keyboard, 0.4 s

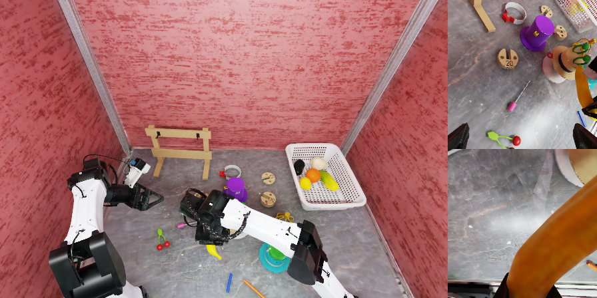R -31 765 301, -6 100 1, 100 6 -4, 23. L -235 666 421, 66 65 38, 72 -41 -56, 91. Camera 888, 1 72 69, 100 -2 0

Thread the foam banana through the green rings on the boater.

R> d8 f2 w5 i1 q1 j1 x11
